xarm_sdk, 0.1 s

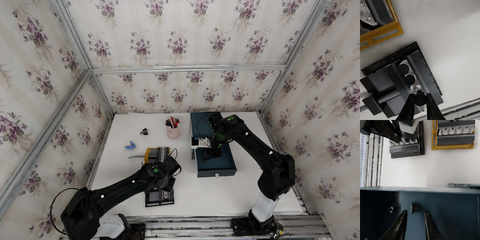R 275 -93 188, -15 47 -87, 99 -1 -17, 24. L 188 101 88, 22 -11 -97, -40 -92 1, 15. Camera -114 34 904, 66 -2 -75, -5 -100 -2
right.set_servo_cartesian([274.6, -92.8, 188.0, -169.1, -27.5, 84.5])
right.set_gripper_position(234)
left.set_servo_cartesian([188.1, 101.3, 87.6, 179.3, -14.5, -23.3])
left.set_gripper_position(146)

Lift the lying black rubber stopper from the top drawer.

right.set_servo_cartesian([268.5, -96.3, 191.8, -169.0, -27.3, 84.9])
right.set_gripper_position(246)
left.set_servo_cartesian([185.0, 109.0, 81.9, 180.5, -13.3, -22.4])
left.set_gripper_position(3)
